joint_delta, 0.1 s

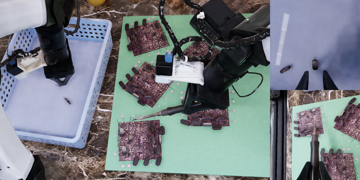R joints 43 94 63 -45 -28 -37, 189 -16 109, -17 50 -85, 98 -4 -22, 15. L joints -6 106 65 -53 -10 -113, 301 305 35, -6 16 -98, 95 31 0, 26. Camera -121 -3 736, 48 14 -87, 7 -99 -12

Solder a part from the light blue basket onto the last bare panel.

R500500500500500500485 L501497500494492501501
